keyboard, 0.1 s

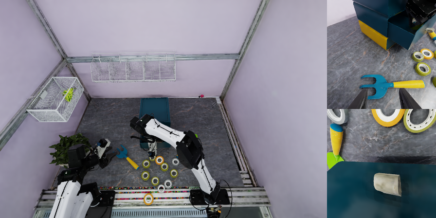R -37 781 413, 31 91 26, -94 26 19, 47. L -289 752 321, 58 50 65, 74 0 -67, 45. Camera 899, -1 77 64, 100 1 0

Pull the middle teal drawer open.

R> z12
